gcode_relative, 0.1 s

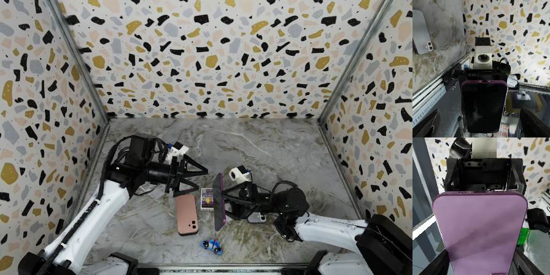R 146 9 293, -6 97 25, -1 25 -97, 71. L 204 75 305, -3 -97 -26, 1 -26 97, 88. Camera -138 62 889, 65 -1 -76, 0 -100 1

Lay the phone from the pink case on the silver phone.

T1 G91 G1 X0.0 Y0.0 Z0.0 A0.0 B0.0 C0.0 S52.8
T2 G91 G1 X-0.2 Y0.2 Z-0.8 A0.0 B0.0 C0.0 S88.9
